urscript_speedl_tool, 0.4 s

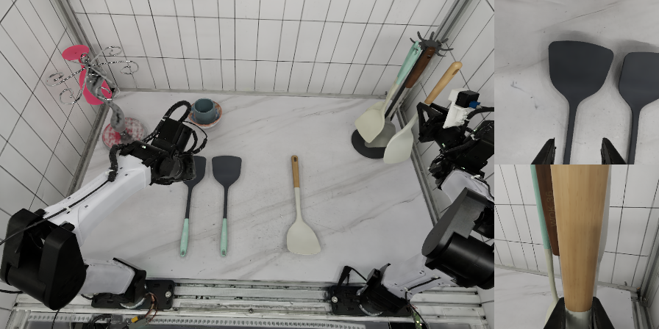R 478 569 548, -24 2 97, 97 4 24, 17. L -165 717 432, 4 89 45, 98 -11 13, 35. Camera 850, 2 84 54, 100 -2 0

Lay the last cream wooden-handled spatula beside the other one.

speedl(in_tool([-0.047, -0.040, -0.072, -0.10, -0.39, 0.05]), a=5) # right
rq_move(255) # right
speedl(in_tool([0.000, 0.000, 0.000, 0.00, 0.00, 0.00]), a=5) # left
rq_move(156) # left
